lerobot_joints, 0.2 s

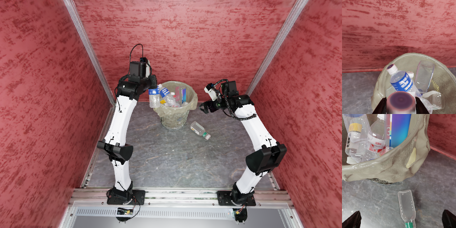R joints 13 101 110 -55 -19 -13, 440 -146 302, 55 45 -70, 57 -82 -8, 89. L joints -15 112 143 -58 1 -14, 494 165 435, 85 -25 -46, -16 -96 22, 29. Camera -126 68 903, 63 -1 -77, 1 -100 1
{"right_j1.pos": 13.1, "right_j2.pos": 101.4, "right_j3.pos": 109.6, "right_j4.pos": -55.4, "right_j5.pos": -18.9, "right_j6.pos": -12.5, "right_grip.pos": 98, "left_j1.pos": -15.0, "left_j2.pos": 112.2, "left_j3.pos": 143.5, "left_j4.pos": -58.2, "left_j5.pos": 0.8, "left_j6.pos": -14.0, "left_grip.pos": 32}

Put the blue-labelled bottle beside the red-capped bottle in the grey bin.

{"right_j1.pos": 10.4, "right_j2.pos": 103.5, "right_j3.pos": 106.5, "right_j4.pos": -60.2, "right_j5.pos": -21.2, "right_j6.pos": -16.8, "right_grip.pos": 98, "left_j1.pos": -18.5, "left_j2.pos": 111.3, "left_j3.pos": 145.6, "left_j4.pos": -47.2, "left_j5.pos": 0.4, "left_j6.pos": -11.8, "left_grip.pos": 0}
